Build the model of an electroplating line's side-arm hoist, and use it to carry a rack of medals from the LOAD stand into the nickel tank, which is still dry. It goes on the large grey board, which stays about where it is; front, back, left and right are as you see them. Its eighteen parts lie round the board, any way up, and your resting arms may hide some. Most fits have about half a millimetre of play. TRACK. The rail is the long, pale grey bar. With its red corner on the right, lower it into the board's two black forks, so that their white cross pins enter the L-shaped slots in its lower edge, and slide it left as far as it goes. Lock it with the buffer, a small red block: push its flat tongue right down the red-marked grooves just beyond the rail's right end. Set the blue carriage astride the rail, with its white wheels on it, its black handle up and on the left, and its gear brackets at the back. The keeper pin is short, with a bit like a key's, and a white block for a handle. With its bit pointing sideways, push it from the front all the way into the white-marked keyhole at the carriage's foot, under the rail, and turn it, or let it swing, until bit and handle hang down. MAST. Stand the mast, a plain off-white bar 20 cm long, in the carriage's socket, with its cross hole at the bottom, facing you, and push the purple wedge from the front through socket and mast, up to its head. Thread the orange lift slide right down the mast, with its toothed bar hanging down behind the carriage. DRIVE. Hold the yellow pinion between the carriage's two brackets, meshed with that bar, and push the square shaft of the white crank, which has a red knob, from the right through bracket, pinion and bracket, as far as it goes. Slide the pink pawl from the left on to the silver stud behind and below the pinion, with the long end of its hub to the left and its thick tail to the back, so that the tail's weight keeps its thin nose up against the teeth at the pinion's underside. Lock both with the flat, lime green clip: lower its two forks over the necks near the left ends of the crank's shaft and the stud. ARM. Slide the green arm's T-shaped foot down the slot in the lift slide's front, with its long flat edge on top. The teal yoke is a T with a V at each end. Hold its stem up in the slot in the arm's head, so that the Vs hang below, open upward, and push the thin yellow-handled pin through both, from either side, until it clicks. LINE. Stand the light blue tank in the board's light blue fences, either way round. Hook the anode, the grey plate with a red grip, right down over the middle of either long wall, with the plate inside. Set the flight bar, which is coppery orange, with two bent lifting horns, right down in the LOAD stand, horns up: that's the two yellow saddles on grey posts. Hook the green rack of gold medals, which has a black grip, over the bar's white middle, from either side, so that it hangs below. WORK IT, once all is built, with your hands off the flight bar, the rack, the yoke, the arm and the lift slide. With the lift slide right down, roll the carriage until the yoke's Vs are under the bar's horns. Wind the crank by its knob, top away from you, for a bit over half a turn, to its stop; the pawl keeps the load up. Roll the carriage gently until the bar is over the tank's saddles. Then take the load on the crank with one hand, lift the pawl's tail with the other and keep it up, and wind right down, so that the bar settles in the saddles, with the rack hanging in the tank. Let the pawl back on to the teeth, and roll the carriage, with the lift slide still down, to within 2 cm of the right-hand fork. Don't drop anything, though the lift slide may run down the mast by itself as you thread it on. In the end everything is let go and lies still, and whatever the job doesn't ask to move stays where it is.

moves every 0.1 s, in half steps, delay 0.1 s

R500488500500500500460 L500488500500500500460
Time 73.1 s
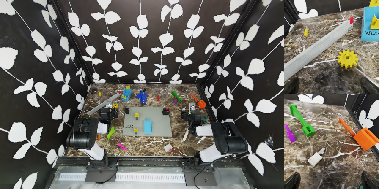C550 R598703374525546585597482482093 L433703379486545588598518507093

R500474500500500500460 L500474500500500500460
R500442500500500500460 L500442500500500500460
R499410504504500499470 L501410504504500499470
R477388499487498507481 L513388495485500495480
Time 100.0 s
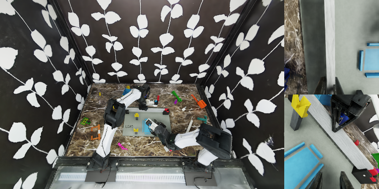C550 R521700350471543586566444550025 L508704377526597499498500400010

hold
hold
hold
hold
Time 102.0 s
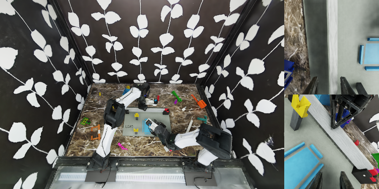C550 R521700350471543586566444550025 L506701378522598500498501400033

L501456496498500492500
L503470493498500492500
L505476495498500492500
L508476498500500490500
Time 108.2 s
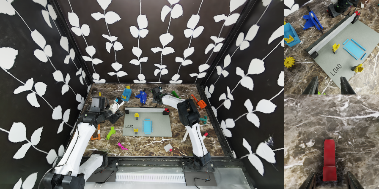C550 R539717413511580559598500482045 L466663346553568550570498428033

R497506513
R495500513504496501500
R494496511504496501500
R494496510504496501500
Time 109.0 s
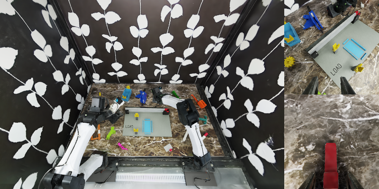C550 R539718415510580560598501483045 L466663346553569550570498428033

hold
hold
hold
R502504498
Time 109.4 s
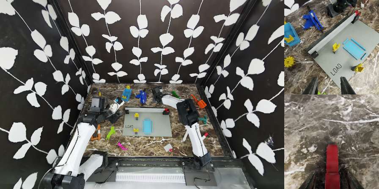C550 R538717415509579561599501483045 L466663346553569550570498428033

R502504498
R502504498
R502502498
R502502498
hold
R502502498500500500460
R502502498500502500460
R502502498500502500476
R502502498500500500482
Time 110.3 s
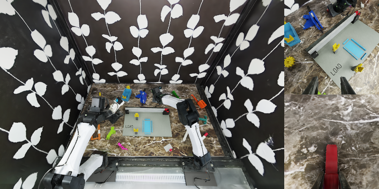C550 R538718415509579561599501483019 L466663346553569550570498428033

R502502498500500500482
R502502498500500500482
R501502496
R503502495
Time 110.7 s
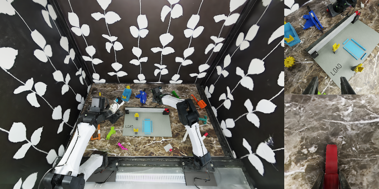C550 R538718415509579561599502483019 L466663346553569550570498428033

R503502495
R503502495
R503502495
R503502493
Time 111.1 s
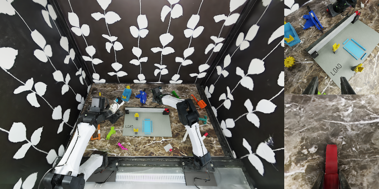C550 R538718416509578562599502483019 L466663346553569550570498428033

R503502493
R503502495
R503502495
R503502495
R501502496
R503502495
R503502495
R501490496 L499496506503502505500
R501476496 L499492515506504509500
R505458493495504503490 L512500538514506515500
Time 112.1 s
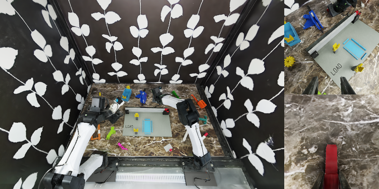C550 R538718415509578561599502483019 L466663346552569549570498429033

R509438494494506510490 L530502561521510520500
R506438501496506511490 L529492559522508518500
R509436504498510521490 L535490568528506516500
R506434511502514526490 L542486573532504516500
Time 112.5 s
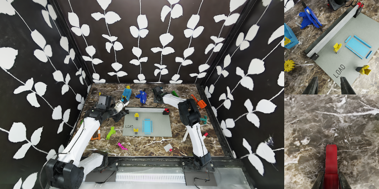C550 R541717411511584553598499482019 L470669351549574547566504425033

R506430511501516533490 L556490580536506517500
R499430516506514527490 L539488567531502512500
R498428517506514529490 L543486564533500509500
R496426517509516531490 L554488562535502509500
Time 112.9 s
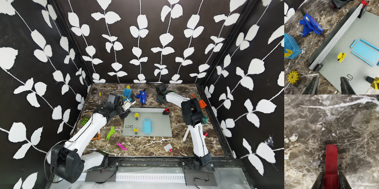C550 R545716408507589545597505475019 L478672358545573551561517423033

R498424517508518535490 L571500562533504509500
R494426522511516530490 L554500550526502507500
R494428522511516530490 L553500546528498504500
R494430518509516531490 L560498540531498503500
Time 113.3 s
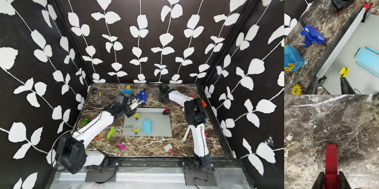C550 R548713406501592540593513467019 L487675364543570556556528422033

R497430513505518534490 L578504540531500503500
R496432517508516529490 L561502534525498503500
R497430515508516529490 L558496532526496498500
R495432513508516529490 L565494527530496496500
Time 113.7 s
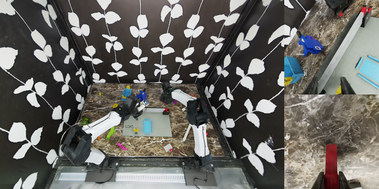C550 R550711403495594534589520458019 L498679366543567561552537423033

R496432509505518532490 L581500523532496495500
R497436513508516527490 L565500519523496495500
R496440511505516525490 L561496516525494493500
R495442507504518528490 L564492513527494490500
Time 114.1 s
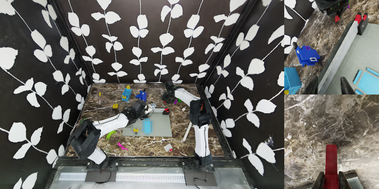C550 R552708401488594531583527450019 L510683366544562565548545425033

R497440503502518530490 L577498508528494490500
R496440509505516525490 L564500505523496491500
R498438509505516525490 L560498503524494489500
R495438507504518526490 L562494501526492486500
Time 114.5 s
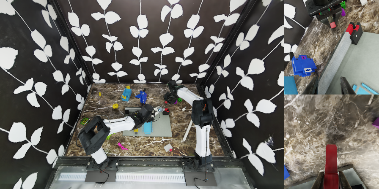C550 R554706399481595526575531442019 L521687364545556570547552428033

R497436503502520528490 L575500496528492486500
R495440507505516523490 L560500495520494488500
R495440505505516523490 L559500508519494486500
R495440503504518526490 L562498521521492481500
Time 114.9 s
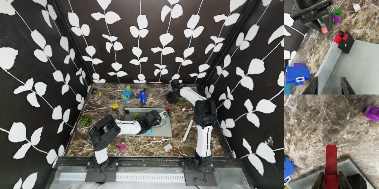C550 R555703396475594522567534434019 L531692361546550573546557432033

R496440499500520529490 L575504527522492481500
R499432494497524533490 L561492519519494482500
R500428490493526536490 L542468515517496482500
R499426486488528539490 L522450518514494481500
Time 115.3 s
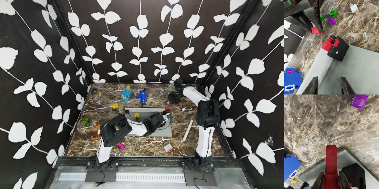C550 R557700392466592518556535424019 L538700362546546576547560435033

R496426482487530542490 L518452519511494483500
R494430481485530542490 L514458517509496486500
R489430480484530540490 L514462515508496488500
R488430480484530540490 L510470510506496490500
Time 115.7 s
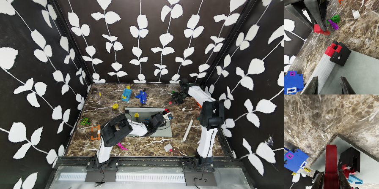C550 R559695387454588513537532413019 L540696363547542578550560438033

R488432480482530541490 L506482507505498493500
R488436480480530539490 L501492504
R486440481478530540490
R482450481477528536490
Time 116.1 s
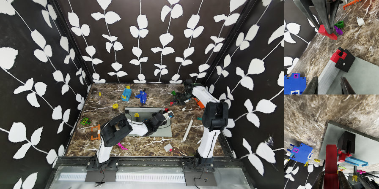C550 R559690382441581509518523404019 L541693364548537579553560440033

R480458482477526536490 L500504498
R479468486480520529490 L500506498
R477474491485516524490 L500506498
R482476500492512518490 L498506498
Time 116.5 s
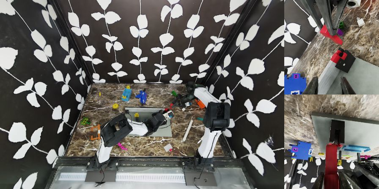C550 R558689377432573504503508400019 L541693364548537580553560440033

R482480504497510513490 L498504498
R485484507500506510490 L500506498
R486486509502504510490 L500504498
R484488512504504509490 L498504498
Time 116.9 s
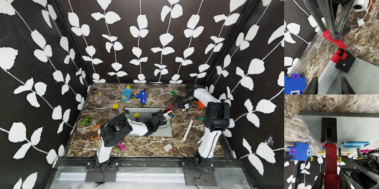C550 R556690375429571501499500400019 L541693364548537580553560440033

R484492512504504507490 L498504498
R485490514506504507490 L500504498
R488486519508502507490 L500504498
R490484521510502506490 L498504498
